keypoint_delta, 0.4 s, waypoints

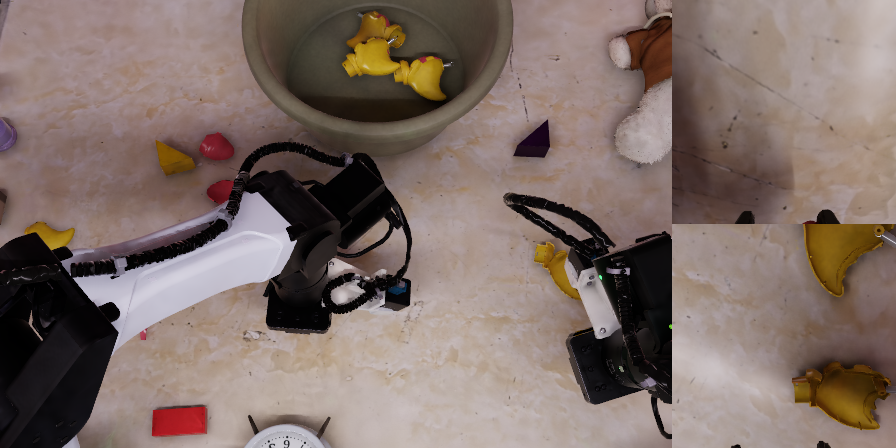R 244 763 168, -6 97 24, 96 -1 28, 36. L -69 807 236, -4 100 -3, -7 -3 -100, 31. Camera 850, -4 92 39, 100 4 0

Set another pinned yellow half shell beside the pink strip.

R504496500495487546494511461 L591501501466499521528501477
